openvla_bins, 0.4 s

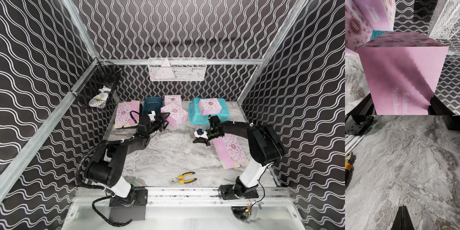R 149 179 779, -85 44 29, -19 -76 63, 0. L -29 18 762, 72 -45 52, 7 -70 -71, 69. Camera 799, 0 -63 -78

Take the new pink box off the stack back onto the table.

128 128 128 128 128 128 0 124 165 116 120 140 161 181
